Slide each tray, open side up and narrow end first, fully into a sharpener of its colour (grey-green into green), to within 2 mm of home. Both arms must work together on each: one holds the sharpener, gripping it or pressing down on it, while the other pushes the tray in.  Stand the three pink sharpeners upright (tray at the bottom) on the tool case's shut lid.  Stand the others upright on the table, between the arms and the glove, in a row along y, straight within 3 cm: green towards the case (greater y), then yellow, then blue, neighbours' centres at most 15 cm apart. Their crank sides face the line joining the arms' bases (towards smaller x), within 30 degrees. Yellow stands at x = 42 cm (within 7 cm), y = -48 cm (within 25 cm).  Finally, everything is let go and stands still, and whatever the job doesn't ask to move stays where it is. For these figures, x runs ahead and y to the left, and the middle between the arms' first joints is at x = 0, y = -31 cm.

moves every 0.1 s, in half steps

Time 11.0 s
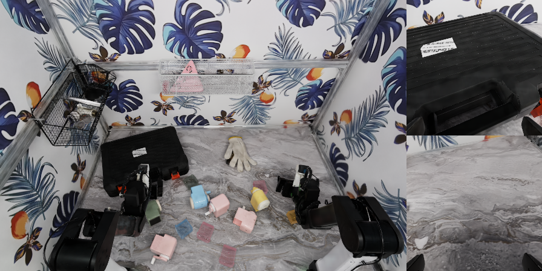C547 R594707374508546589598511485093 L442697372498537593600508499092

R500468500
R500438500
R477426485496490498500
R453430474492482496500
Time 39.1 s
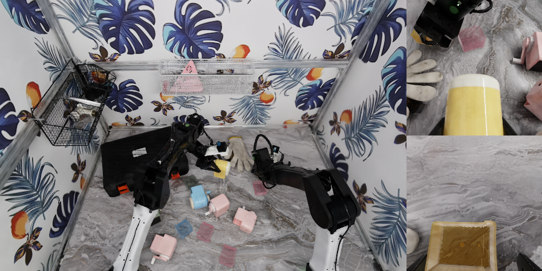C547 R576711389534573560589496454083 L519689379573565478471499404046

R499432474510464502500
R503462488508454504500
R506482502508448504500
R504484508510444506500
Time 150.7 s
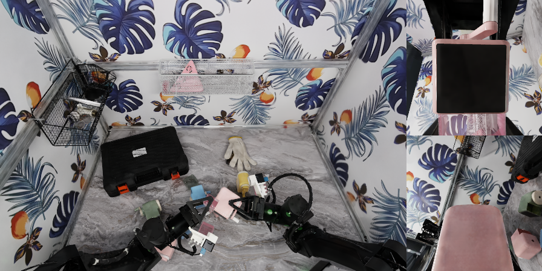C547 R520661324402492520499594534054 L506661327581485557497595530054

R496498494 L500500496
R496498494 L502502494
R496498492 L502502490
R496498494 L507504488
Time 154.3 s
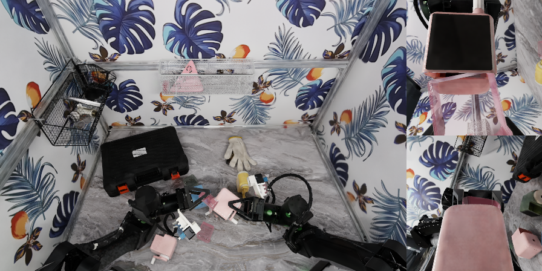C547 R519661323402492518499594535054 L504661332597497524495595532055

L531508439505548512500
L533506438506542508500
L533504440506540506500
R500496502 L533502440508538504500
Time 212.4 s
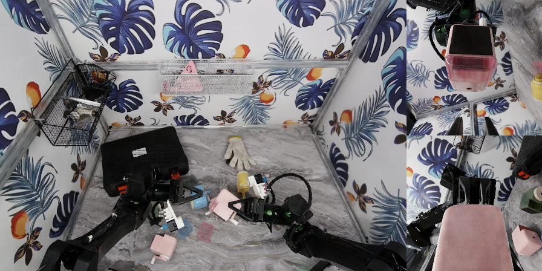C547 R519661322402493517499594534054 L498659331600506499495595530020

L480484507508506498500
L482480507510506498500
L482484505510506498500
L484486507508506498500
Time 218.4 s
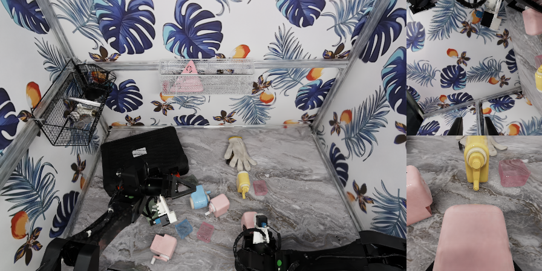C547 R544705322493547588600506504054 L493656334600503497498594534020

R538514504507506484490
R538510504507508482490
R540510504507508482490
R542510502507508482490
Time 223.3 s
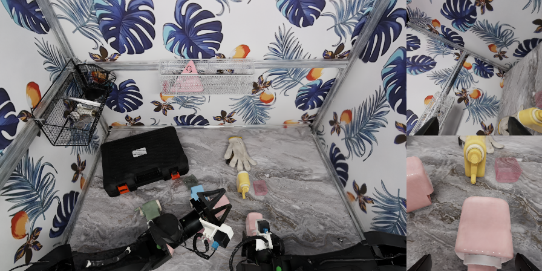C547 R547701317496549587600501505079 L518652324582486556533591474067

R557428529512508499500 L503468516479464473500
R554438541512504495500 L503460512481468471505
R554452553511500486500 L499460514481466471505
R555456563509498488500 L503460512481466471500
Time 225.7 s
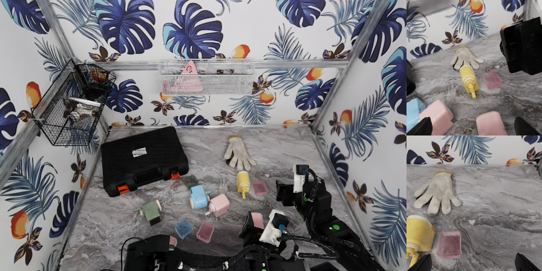C547 R577674352498544590600500502079 L546668316513529595595522480078

R502506500 L502564490479474483500
R502506498 L503578488479478485500
R500508498 L503582486477478487500
R500508498 L507582488479478487500
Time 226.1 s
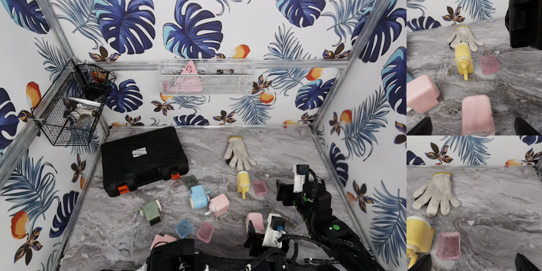C547 R577674352499544590600500501079 L548680315505539592599511490078

R500508498 L504560490483484489500
R500508498 L500552492486486493500
R500508498 L500540494488488495500
R500508498 L506538494490490496500
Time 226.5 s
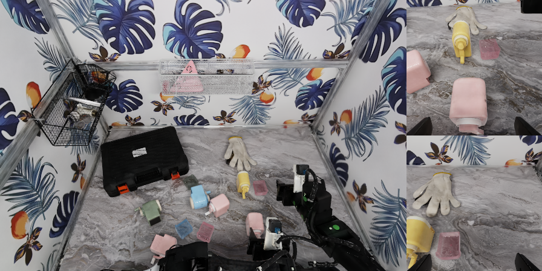C547 R577674352499544590600500501079 L550689313501546589600504496078

R500508498 L502538496492492498500
R500508498 L498534498494494500500
R500508498 L500524498496494502500
R500506498 L502520498
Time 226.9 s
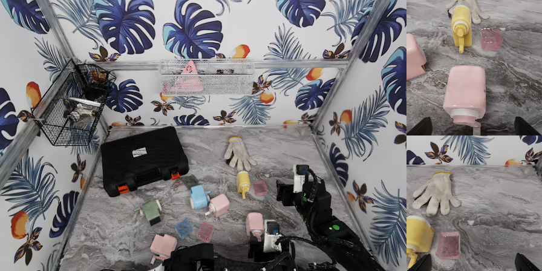C547 R577674352499544590600500501079 L551694312500550587600501500078

R500506500 L502518498498496502500
L498520500
L498520500498496504500
L500514502
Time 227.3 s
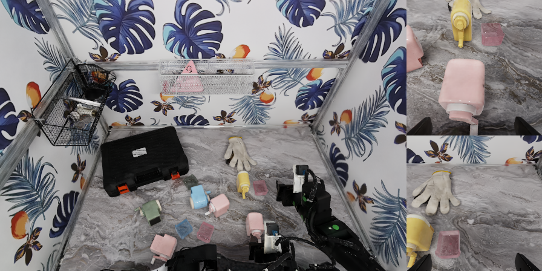C547 R577675351499545589600500501079 L551697312499552586600499502078

L498508502
L496504502502500506500
L496500502502502506500
L496500502502502506500
L496500502502502506500
L496500502502502506500
L496500502502502506500
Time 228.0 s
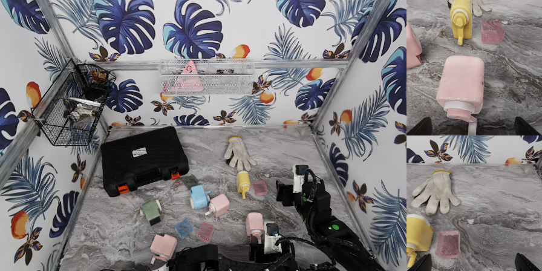C547 R577675352499545589600500501079 L552698312499552585600499502078

L496500502502502506500
L496500502
L496500502
hold
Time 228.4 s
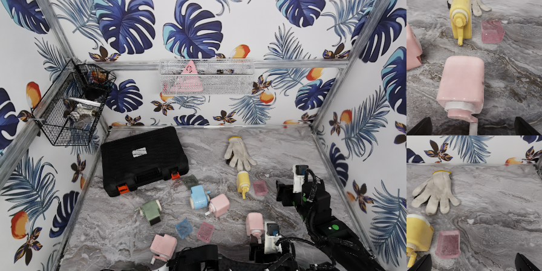C547 R577675352499545589600500501079 L551698312498552585600500502078

L481510517504504504500
L470518531504506504500
L474510531504506500500
L502484538505504486500
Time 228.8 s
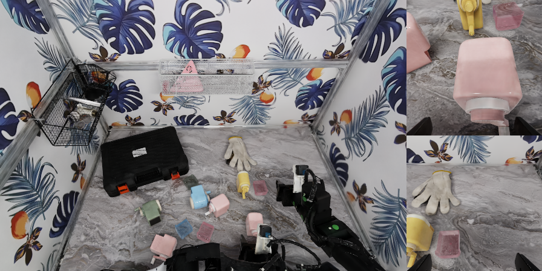C547 R577675352499545589600500501079 L544707314494552585599513499078

L524466537505502478500
L524468535505502478500
L521474531505500482500
L515476529503500484500
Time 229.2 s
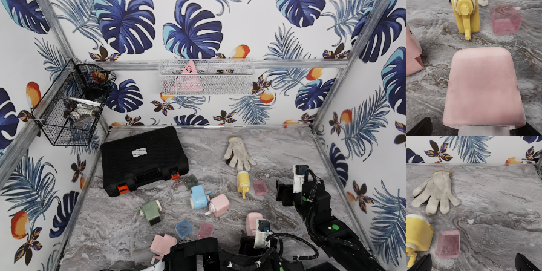C547 R577675352499545589600500501079 L546708319497552586599510497078

L515474525503500484500
L513476523503500484500
L513476523503498484500
L515474523503498484500
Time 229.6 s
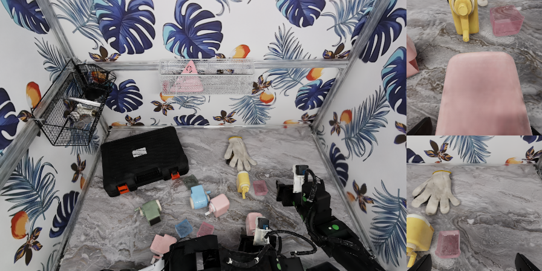C547 R577675352499545589600500501079 L546709321498551586600509497078

L513472519503498484500
L511472513503498486500
L510472508503498486500
L510472506503498488500
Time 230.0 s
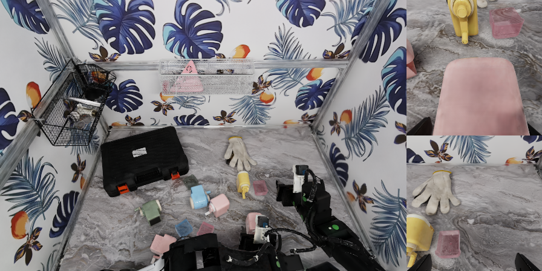C547 R577675352499545589600500501079 L546709322498551586600508497078

L510472506503498488500
L510472506503498488500
L510474506503498488500
L508474506503500488500
L506478506502500490500
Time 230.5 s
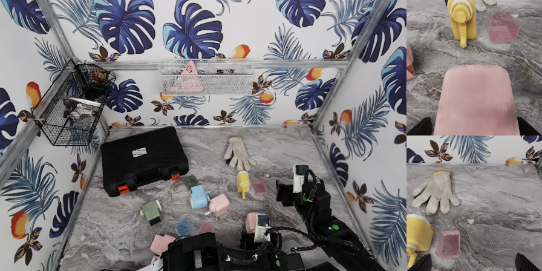C547 R577675351499545589600500501079 L547707323500551586600504498078

L502488504
hold
L496510500
L496510500
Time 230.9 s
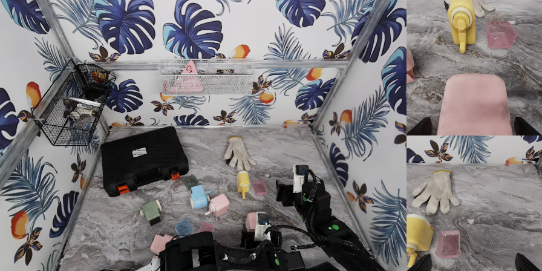C547 R577675351499545589600500501079 L547705323501550586600502498078

L496508500
L498506500
L498506500
L500504500
L500504500
L500504500
L500504500
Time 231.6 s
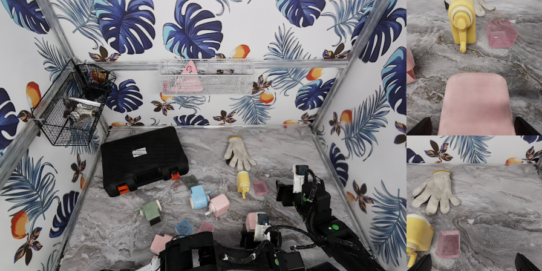C547 R577675351499545589600500501079 L547705323501550586600503497078

L500504500500500502485
L500504498500500502485
L500504500500500502492
hold
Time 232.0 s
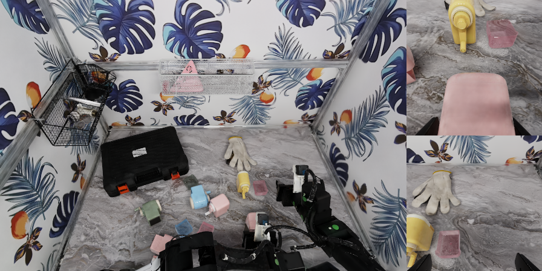C547 R577675352499545589600500501079 L547705323501550586600503497064

hold
hold
L502504500500500500494
L502504500500500500494
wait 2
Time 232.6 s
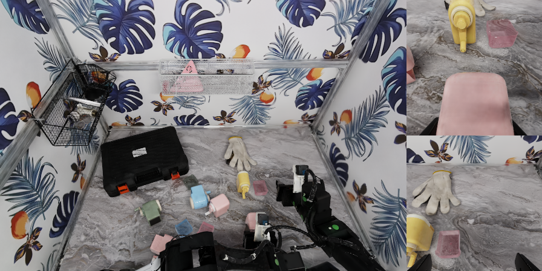C547 R577675351499545589600500501079 L547706323501550586600503497059

hold
hold
L502498500500500498495
L502498500500500498495
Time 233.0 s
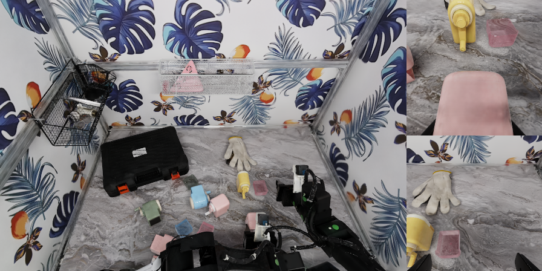C547 R577675351499545589600500501079 L547706323501550586600503497056

hold
hold
hold
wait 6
L498498500500500500460
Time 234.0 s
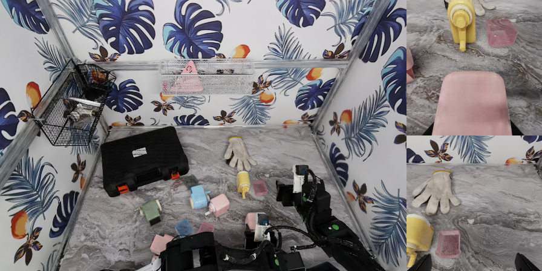C547 R577675352499545589600500501079 L547706323501550586600503497054

L498498498500500500460
L498498500500500500460
L500498500500500500460
L500498500500500500460
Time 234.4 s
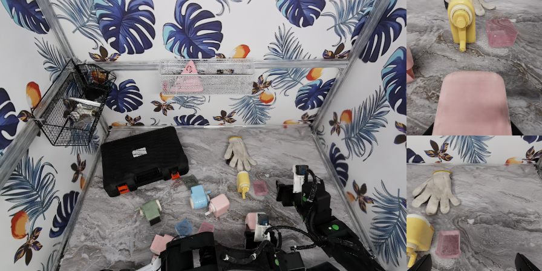C547 R577675352499545589600500501079 L547706323501550586600503497054

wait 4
L500462498
L500426498
L488386507500498500490
L477352517502496496490
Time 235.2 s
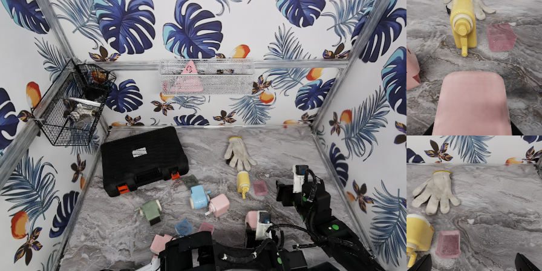C547 R577675352499545589600500501079 L547700323499550586600506498054

L444346537506492494490
L419356554510490494490
L407392558512490501490
L409424554512490505490
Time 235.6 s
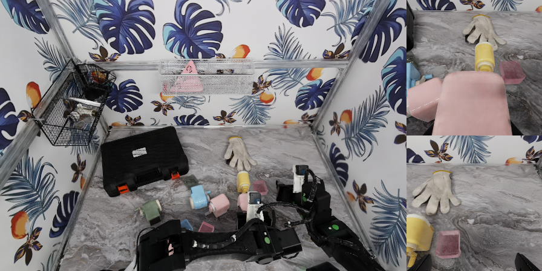C547 R577675352499545589600500501079 L536680331496548588600502503054

L422444548512492505490
L450460532510496502490
L450456534512496499490
L446450537514494495490
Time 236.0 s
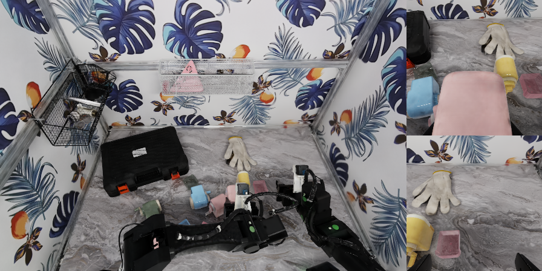C547 R577675352499545589600500501079 L526677337491546588600506507054

L432446547514492495490
L448448540514494495490
L450450540514494493490
L448458540512494495490
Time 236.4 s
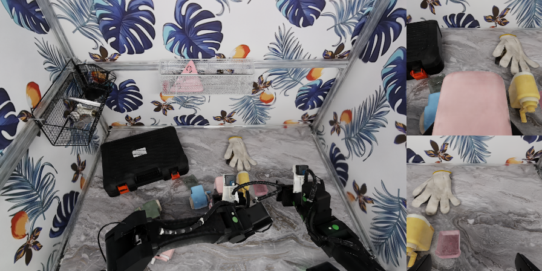C547 R577675352499545589600500501079 L518673343488543589599506510054

L434462547512494495490
L448462540512494495490
L450462540512494493490
L454466540512496493490
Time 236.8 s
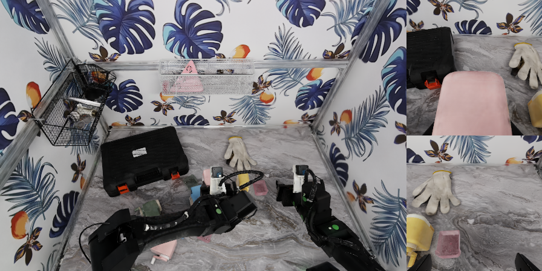C547 R577675352499545589600500501079 L506671350483540590599507515054

L440472545512494493490
L452472538510496492490
L456470540511498488490
L458472540509498488490
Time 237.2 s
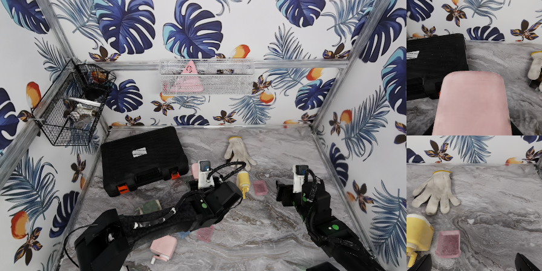C547 R577675352499545589600500501079 L496671356477537590597509521054

L446476547509498488490
L460476540509500488490
L462476538509502488490
L464476540507502488490
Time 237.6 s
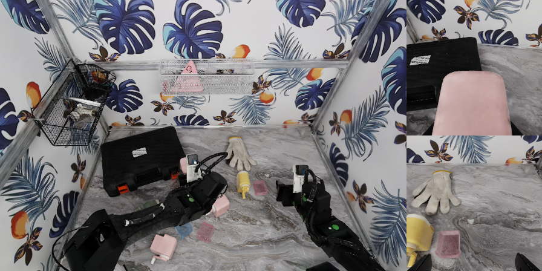C547 R577675352499545589600500501079 L485671363473536589596509526054

L452476548507502488490
L462474540509500488490
L464474538509502488490
L464474542509504486490
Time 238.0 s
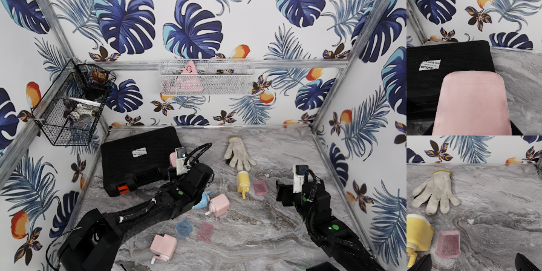C547 R577675352499545589600500501079 L476671369468537587595510530054

L454474548509502486490
L462474540509502486490
L466472540509504486490
L466472542509506488490
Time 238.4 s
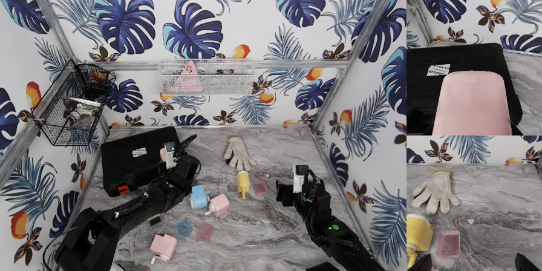C547 R577675352499545589600500501079 L466671375465539585594509534054

L453472552509504488490
L464470542511502488490
L470470547511504488490
L471470553511504488490
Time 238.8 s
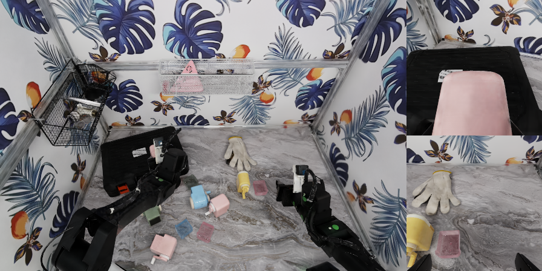C547 R577675352499545589600500501079 L456671380461540583592509538054

L461470564509504486490
L469470557511504488490
L471472557511504488490
L471476559509506488490
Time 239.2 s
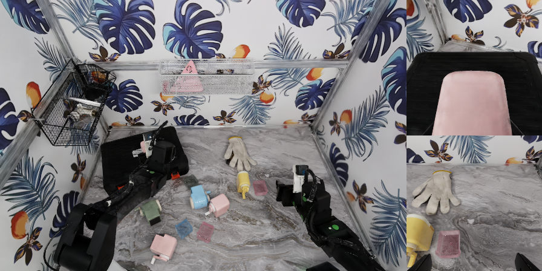C547 R577675352499545589600500501079 L446672386459543580590508542054

L461476570509504488490
L469474557510504490490
L469478555508504490490
L467480558506504490490
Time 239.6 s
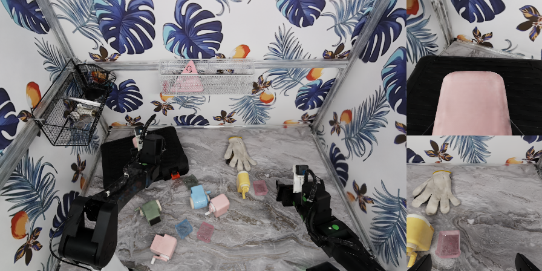C547 R577675352499545589600500501079 L437672392456545578589507545054

L457480570506504490490
L463480556506504492490
L465488552506504492490
L467490556504504492490
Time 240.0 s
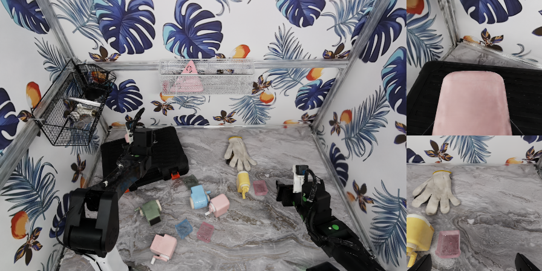C547 R577675352499545589600500501079 L427674399454548575587507549054

L457490568504502490490
L463486556506502492490
L463494552506504492490
L472500551506506492490
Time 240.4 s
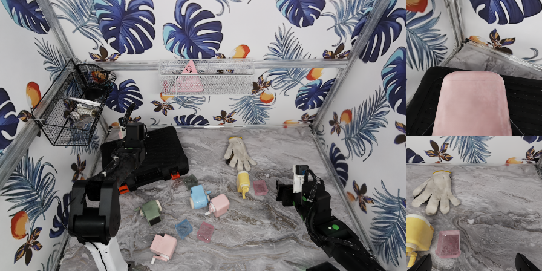C547 R577675352499545589600500501079 L418676405453551572585506552054

L471502557506504492490
L474500549506504492490
L488502537508506494490
L503502530510508494490
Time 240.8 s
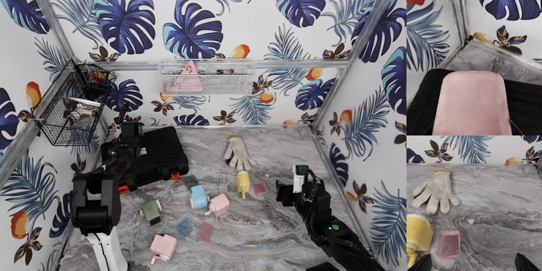C547 R577675352499545589600500501079 L412681409452555569584506554054

L509502528512508497490
L511502529514508497490
L509500528514508497490
L509502524514508497490
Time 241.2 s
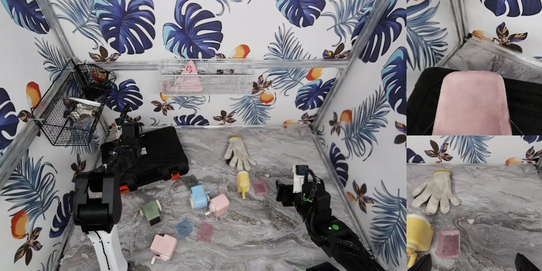C547 R577675352499545589600500501079 L412683410452555569584506553054

L509504522514508497490
L507508520514506497490
L507506522512506497490
L507498522514506497490
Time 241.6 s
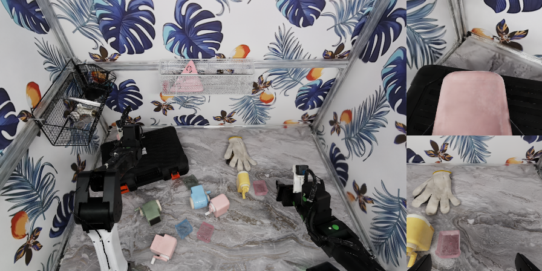C547 R577675352499545589600500501079 L412685410453554569585506553054

L507492520512506497490
L507492518512506497490
L507492518512506497490
L507494518512506497490
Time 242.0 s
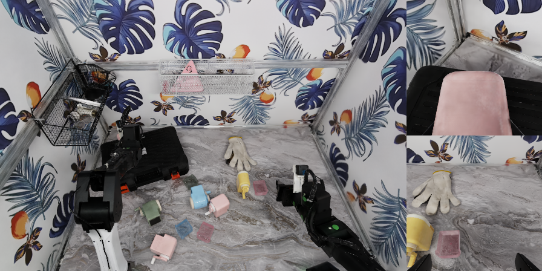C547 R577675352499545589600500501079 L413686411453554570585505553054

L507494516510506496490
L505492514508504498490
L504492508506502498490
L502492506
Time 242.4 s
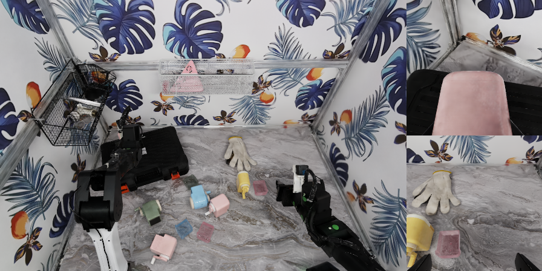C547 R577675352499545589600500501079 L413685412455552573586502551054

L500496502
hold
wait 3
L498496498
L500490498
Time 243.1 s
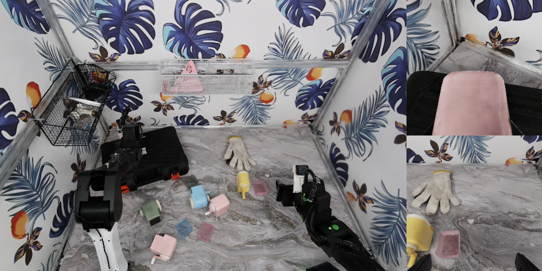C547 R577675352499545589600500501079 L413685413456551573586501551054

L500490498500500500507
L500488498
L500488498500500500509
L500486498
